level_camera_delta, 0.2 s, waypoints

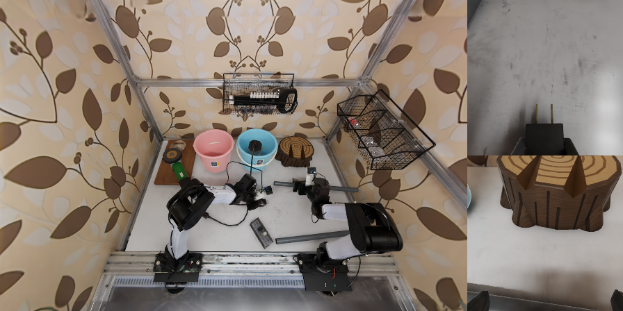R 364 815 496, -2 46 89, 100 -1 2, 93. L 138 856 390, 68 73 7, 13 -2 -99, 25. Camera 888, 0 77 63, 100 1 0

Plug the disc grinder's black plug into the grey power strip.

R500500500 L501500501501500500475
